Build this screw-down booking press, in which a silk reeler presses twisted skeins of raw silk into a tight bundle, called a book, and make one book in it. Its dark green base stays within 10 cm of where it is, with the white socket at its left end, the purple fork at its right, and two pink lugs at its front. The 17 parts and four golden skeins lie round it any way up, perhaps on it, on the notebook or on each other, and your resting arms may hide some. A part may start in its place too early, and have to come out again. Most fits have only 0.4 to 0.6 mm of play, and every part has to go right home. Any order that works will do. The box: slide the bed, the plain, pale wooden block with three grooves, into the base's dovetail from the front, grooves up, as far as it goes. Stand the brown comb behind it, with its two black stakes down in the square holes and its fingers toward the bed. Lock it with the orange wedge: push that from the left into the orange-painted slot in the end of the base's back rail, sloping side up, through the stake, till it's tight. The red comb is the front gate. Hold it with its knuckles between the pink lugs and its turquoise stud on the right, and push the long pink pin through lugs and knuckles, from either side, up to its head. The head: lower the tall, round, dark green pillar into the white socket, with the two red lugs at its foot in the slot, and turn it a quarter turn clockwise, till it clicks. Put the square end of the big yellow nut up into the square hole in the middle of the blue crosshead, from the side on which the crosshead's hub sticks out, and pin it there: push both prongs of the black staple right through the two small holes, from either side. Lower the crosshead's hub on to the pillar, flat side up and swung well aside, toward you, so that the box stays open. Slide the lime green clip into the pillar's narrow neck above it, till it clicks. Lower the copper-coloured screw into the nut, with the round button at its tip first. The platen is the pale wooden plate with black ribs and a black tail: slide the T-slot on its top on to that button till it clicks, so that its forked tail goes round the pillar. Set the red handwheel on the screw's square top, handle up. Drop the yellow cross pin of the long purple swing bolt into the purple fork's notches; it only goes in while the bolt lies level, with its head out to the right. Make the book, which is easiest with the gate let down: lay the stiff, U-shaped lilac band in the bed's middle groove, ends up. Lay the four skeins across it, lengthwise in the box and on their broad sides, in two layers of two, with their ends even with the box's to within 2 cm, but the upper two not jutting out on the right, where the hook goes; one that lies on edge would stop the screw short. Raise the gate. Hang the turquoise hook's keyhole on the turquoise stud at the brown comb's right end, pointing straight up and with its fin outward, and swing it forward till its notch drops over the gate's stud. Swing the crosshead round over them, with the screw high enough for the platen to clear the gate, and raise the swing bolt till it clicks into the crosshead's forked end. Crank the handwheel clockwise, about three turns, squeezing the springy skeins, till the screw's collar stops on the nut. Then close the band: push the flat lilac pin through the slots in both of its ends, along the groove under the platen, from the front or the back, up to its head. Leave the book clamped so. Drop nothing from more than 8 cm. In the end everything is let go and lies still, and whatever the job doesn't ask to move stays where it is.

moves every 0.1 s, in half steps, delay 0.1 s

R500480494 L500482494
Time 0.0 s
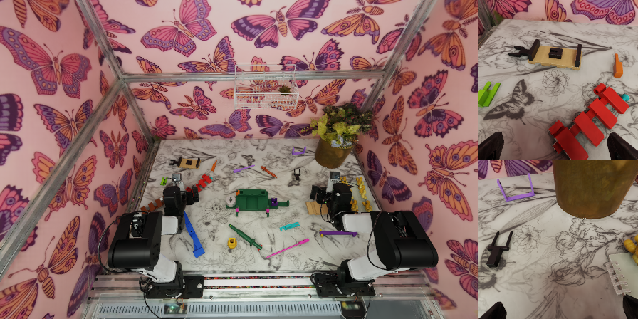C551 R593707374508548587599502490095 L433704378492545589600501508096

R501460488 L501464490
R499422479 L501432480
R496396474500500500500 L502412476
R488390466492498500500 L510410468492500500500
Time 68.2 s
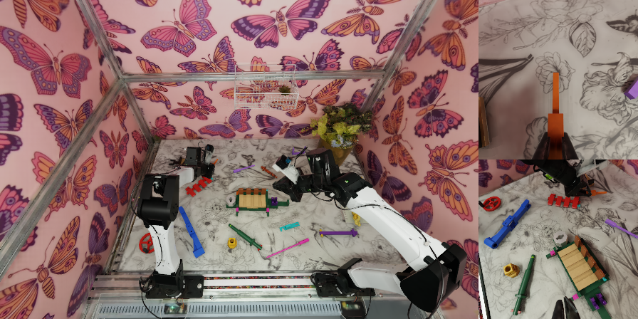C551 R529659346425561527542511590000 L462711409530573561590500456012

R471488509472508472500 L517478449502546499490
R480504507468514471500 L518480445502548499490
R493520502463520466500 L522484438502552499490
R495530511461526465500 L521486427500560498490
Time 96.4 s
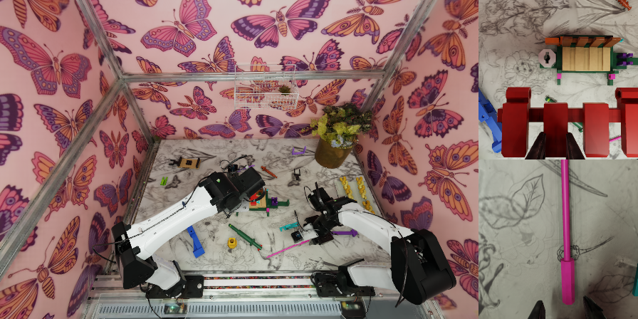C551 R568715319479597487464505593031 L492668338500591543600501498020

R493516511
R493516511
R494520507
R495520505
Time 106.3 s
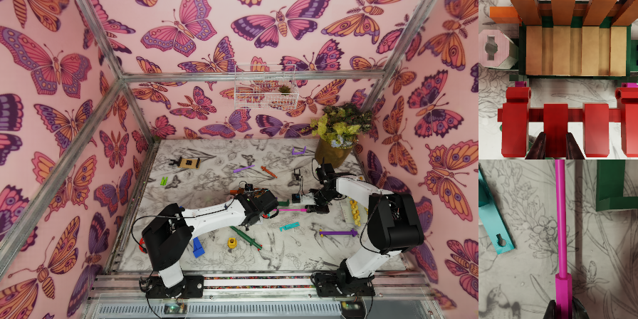C551 R574714350473596498500502600011 L505704342498591542600503498020

L506500501
L504500501
hold
hold
hold
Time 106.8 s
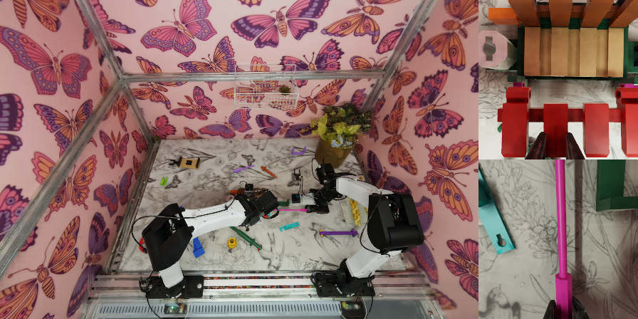C551 R574714350473596498500502600011 L505704342499590543600502498020

hold
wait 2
L498506501500502508490
L496512501498502514490
L496510501498502514490
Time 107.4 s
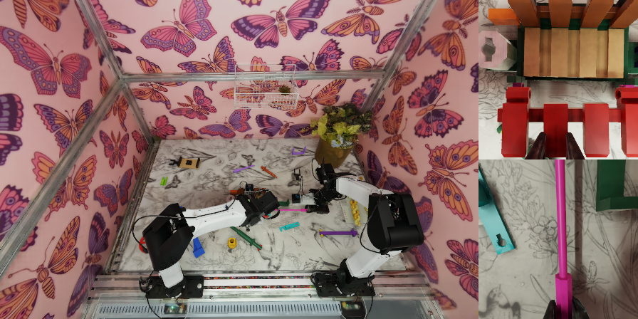C551 R574714350473596498500502600011 L505705342497590543600504499020

L500504502499502512490
L501498504499502510490
L503494505500502506490
L501500504
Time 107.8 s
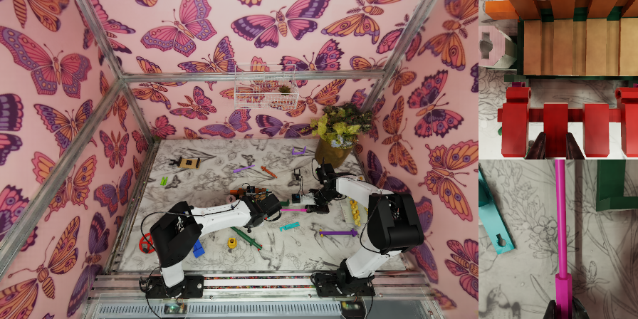C551 R574714350473596498500502600011 L505708342492590542600510498020

L501502502
L501506502
L501510502
L501508502
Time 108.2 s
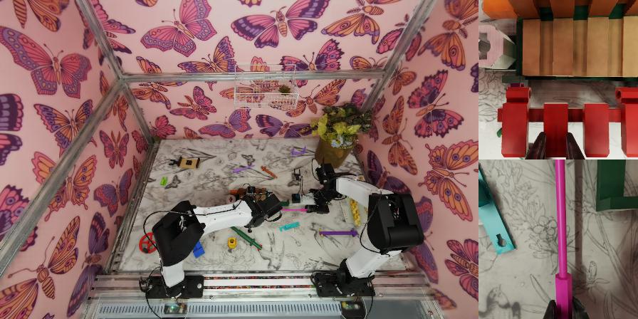C551 R574714350473596498500502600011 L505709342491590542599511498020

L500506500
hold
hold
hold
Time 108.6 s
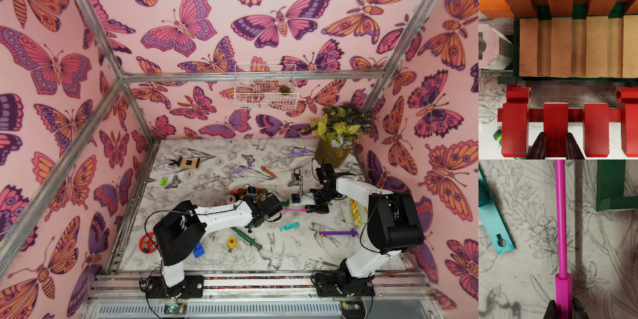C551 R574714350473596498500502600011 L505710343491590542599510498020

L500500500
L502500499
L506500500
L509500498
L510496501
L513496499
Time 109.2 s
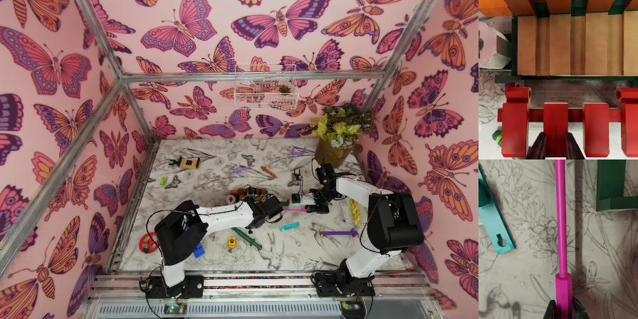C551 R574714350473596498500502600011 L505711342490590543599512498020

L512494501499500496490
L512496501498500493490
L510496501498500491490
L510496501497500489490
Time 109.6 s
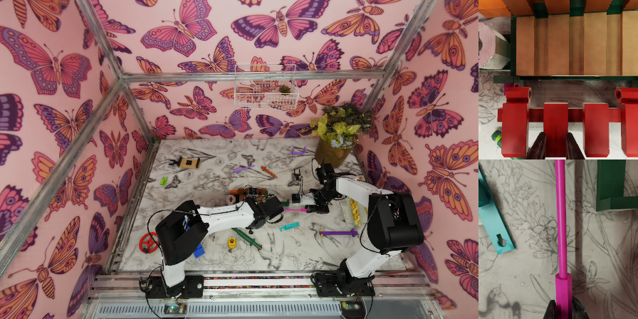C551 R574714350473596498500502600011 L506711342490590543599512497020

L507498498497500487490
L507498498496502484490
L507498496496502484490
L507498496494502482490
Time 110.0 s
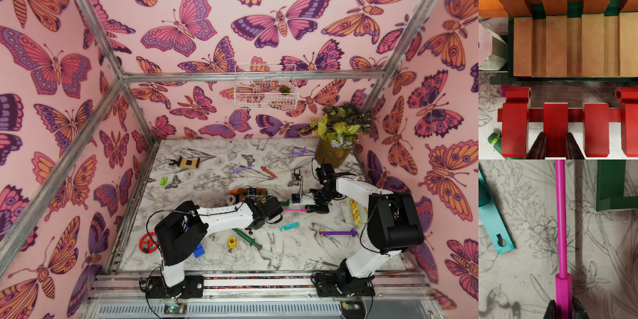C551 R574714350473596498500502600011 L506711342492589544599510497020

L507498496494502482490
L509496496494502482490
L507496496494502484490
L507496496494502484490
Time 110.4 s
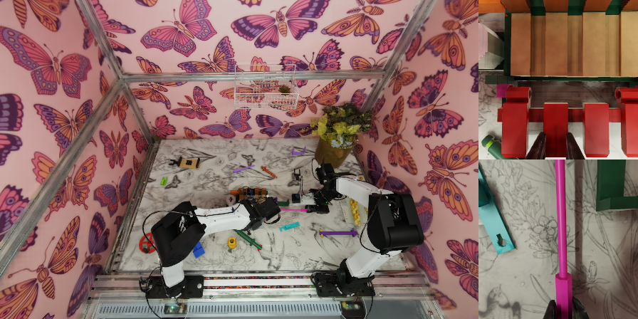C551 R574714350473596498500502600011 L506713342496590544600505498020

L505496497495502488490
L503496497496502493490
L503496497495504495490
L503496497495504495490
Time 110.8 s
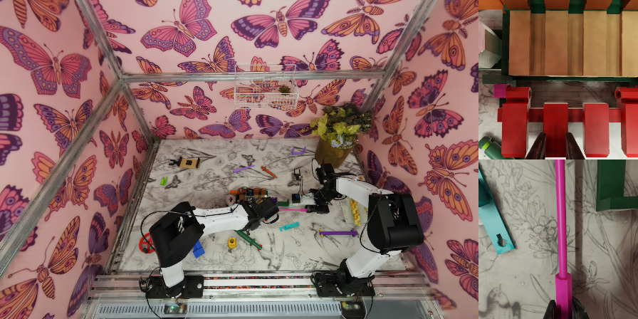C551 R574714350473596498500502600011 L506713342498590544600503498020

L503496497495504495490
L501496494495502497490
L501496494495502497490
L501496494495502497490
L503496497495502495490
L503494497495502495490
L503494497
L503494497
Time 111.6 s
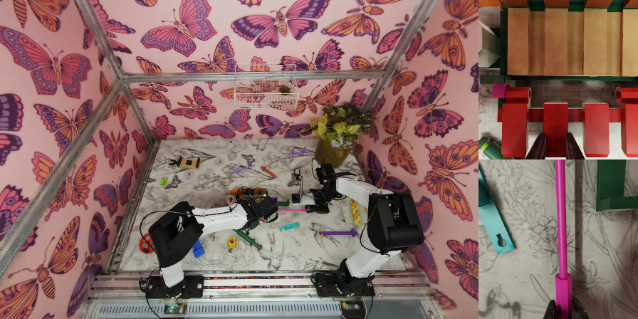C551 R574714350473596498500502600011 L506713342500591542600501498020

L504494499
L504494501
L501494502
L501496502
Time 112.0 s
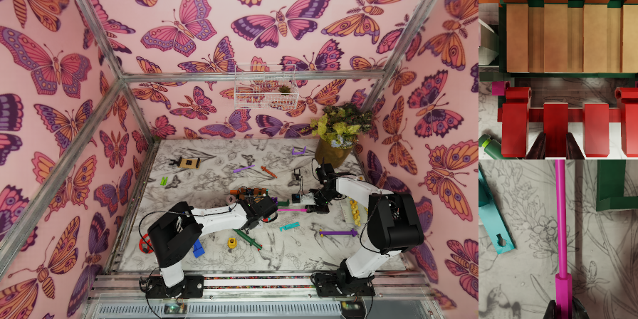C551 R574714350473596498500502600011 L506713342500591541600501497020

L501496502
L501498502
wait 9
L500498506
L500498508504500501490
L501496513
L503496513
L503496513
L501496513
L501498511
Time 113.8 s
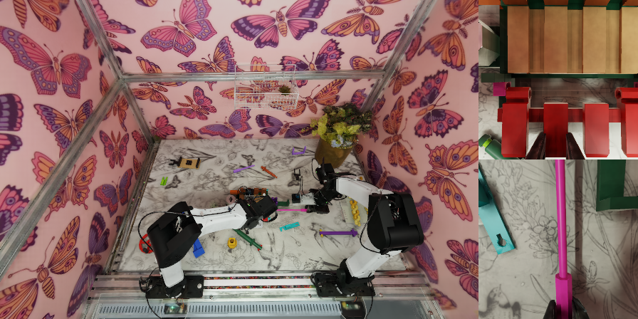C551 R574714350473596498500502600011 L506713342501591541600501497020

L501498511
L502498509
L502500507
hold
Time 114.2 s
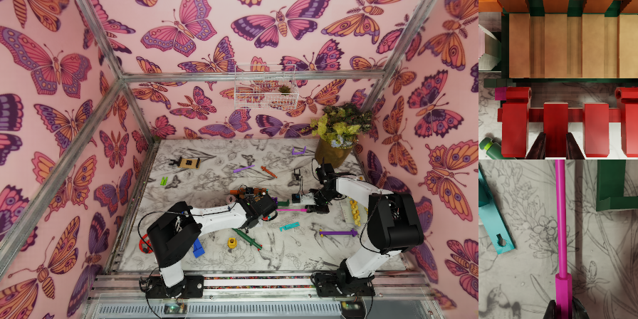C551 R574714350473596498500502600011 L506712343501591542600501497020

L502504500
L502504499
L502504499
L502504499
L500504498
L500504498
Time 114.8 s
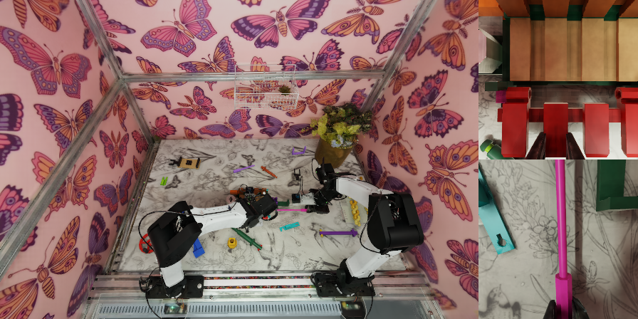C551 R574714350473596498500502600011 L506712344500590543600501497020

L501504496
L500504498
L500504498
hold
L500502498
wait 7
R496498501502498500509
R494498500
R489498501
R487498501
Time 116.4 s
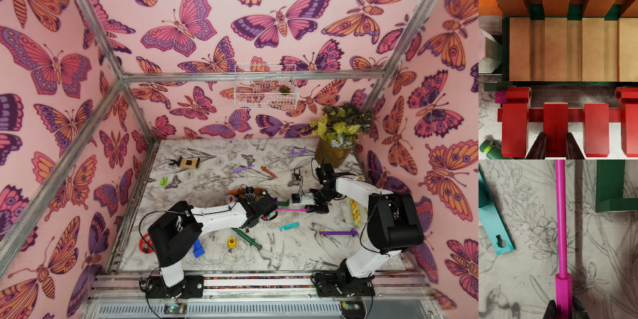C551 R574714350473596498500502600012 L506712344500590543600501497020

R485498500
R485498500
R484498500
R479498501
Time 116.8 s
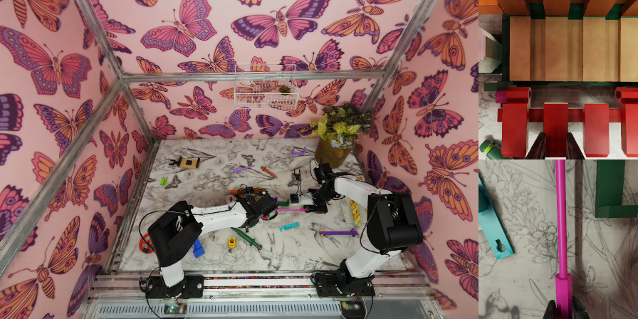C551 R573714350474597499500501600012 L506712344500591542600501497020

R475498500
R469498500
R465496501
R460496502500500508500
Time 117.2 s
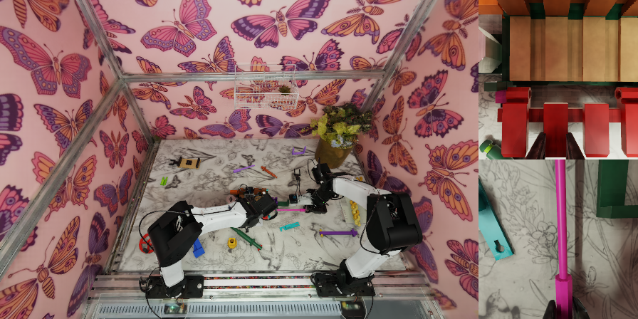C551 R573714350478597499500501600012 L506712344500591542600501497020

R500500500500500500500
R500500500
hold
hold
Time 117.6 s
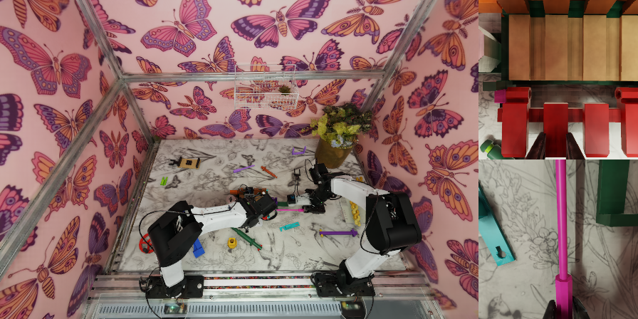C551 R571714350479598499500501600012 L506713343500591542600502497020

R506500500
R510500501499500504500
R513498499499500506500
R515498500500500508500
R517498498498500508500
R513498499499500510500
R506498500500500508500
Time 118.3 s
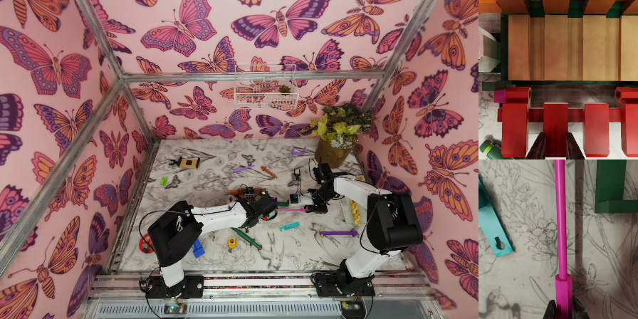C551 R574714350477597498500502600012 L506713343500591542600501497020

R500500500500500508500
R496500499500500506500
R496500499
R496500499
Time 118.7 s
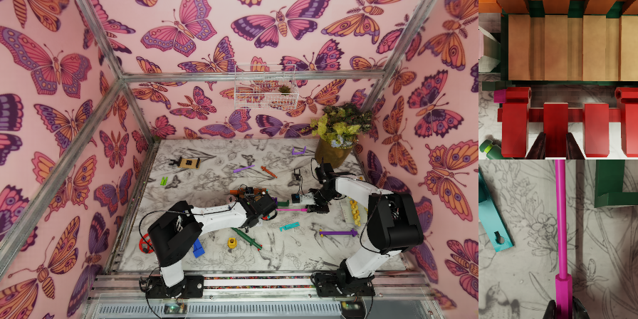C551 R575714350476597498500502600012 L506713343500591542600501497020

R496500499
R496500499
R496500499
R497500497
hold
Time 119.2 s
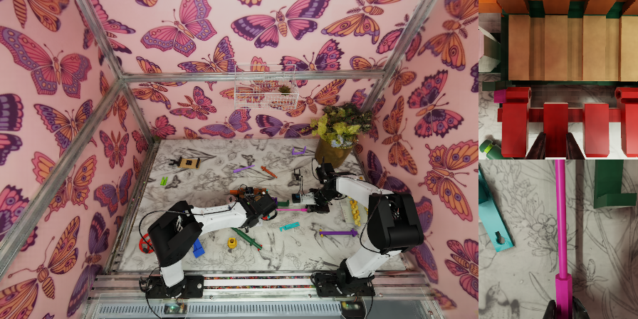C551 R575714350474597498500502600012 L506713343500591542600501497020

hold
hold
hold
hold
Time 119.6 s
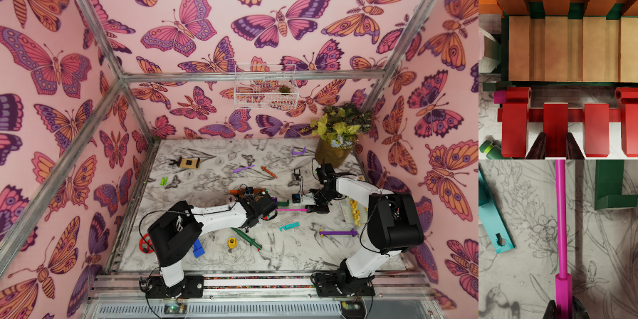C551 R574714350473596498500502600012 L506713344500591542600501497020

R496498499
R492498498
R490498498
R488496497
R486496498
R484494500
R484494500
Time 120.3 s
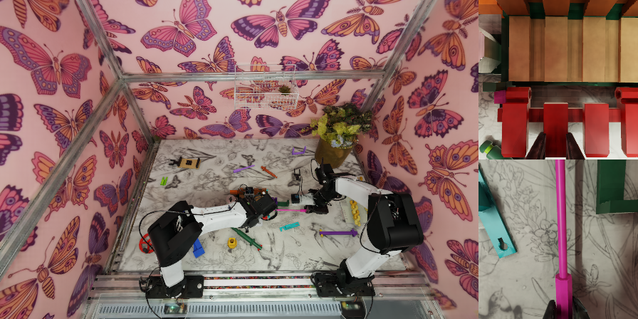C551 R573714350473596498501502600012 L506713344500591542600501497020

R484494500
R482494499
R480494499
R477496500
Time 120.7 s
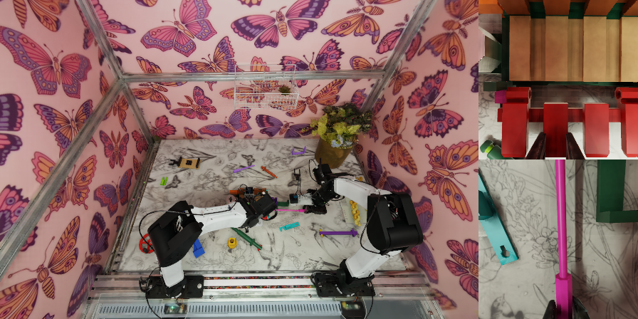C551 R572714349473596498502503600012 L506713344500591542600502497020

R473496501
R471496501
R470496503
R474496504 L504498501
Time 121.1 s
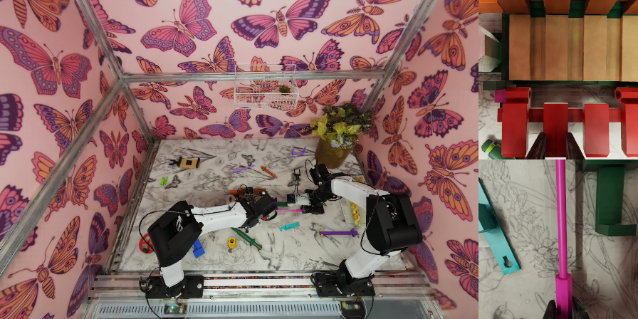C551 R569714349473596498501502600012 L505713343499591542600502497020

R477496502
R481496503
R484496504
R490498506
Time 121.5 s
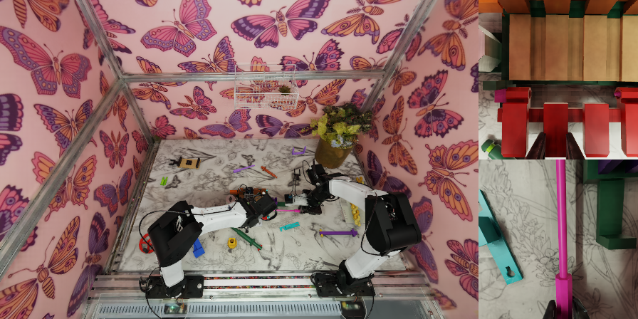C551 R566714349473596498502502600012 L505713343499591542600502497020

R492496506
R492496506
R494498507
R495498505
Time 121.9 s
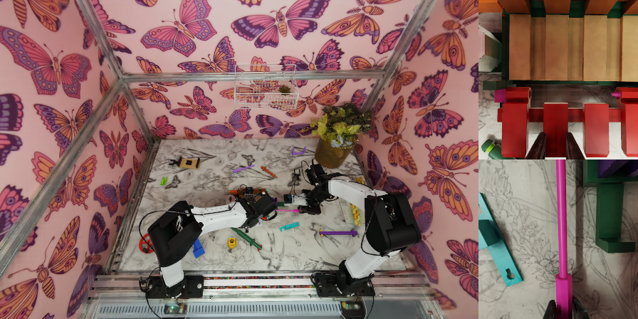C551 R566714349474596499502502600011 L505713343499591542600502497020

R497498503
hold
hold
L503498503
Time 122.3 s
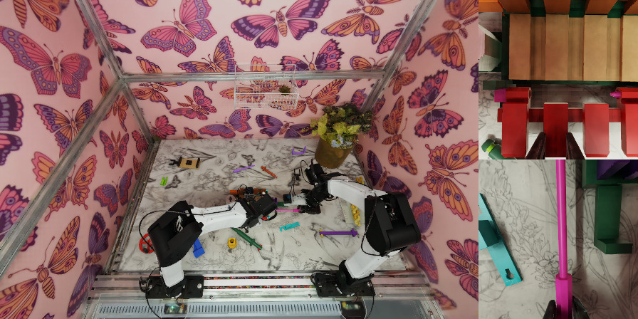C551 R566714349474597499501502600011 L505713343499591542600502497020

L503498503502500499514
L503498503502500499508
L503498503502500499507
R502504499 L493504494
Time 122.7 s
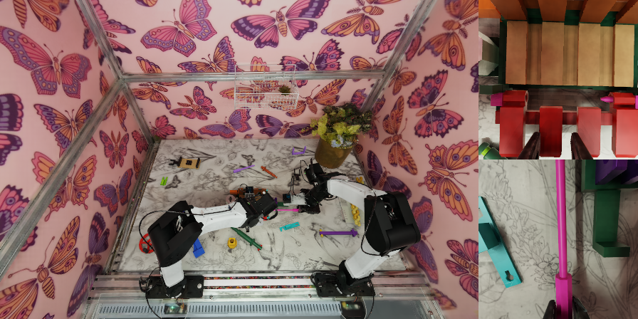C551 R565713350474596499501501600012 L506712344501590544600500498029

R504504499 L496506493
R504504499 L496506493
R505502497 L496506493
R505502497 L494488484
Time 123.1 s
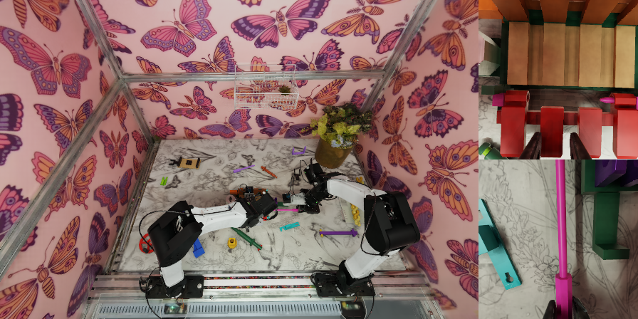C551 R565713350473596499500501600012 L506712345501590544600500498028

R506502500 L494470476
R504502499 L489446464497504503500
R504502499 L482428458499506504500
R503502497 L458438464505514503500
